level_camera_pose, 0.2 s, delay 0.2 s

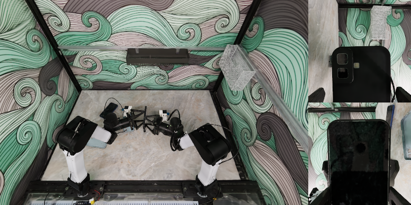R -41 711 458, -91 3 42, 2 100 -3, 74. L -63 714 490, 93 -2 37, -3 -100 2, 93. Camera 883, 0 76 65, 100 0 0
R490678364409503542502600497074 L484679373593498537497400502093

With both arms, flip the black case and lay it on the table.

R490678364409503542502600497056 L485678374593497537496400503056
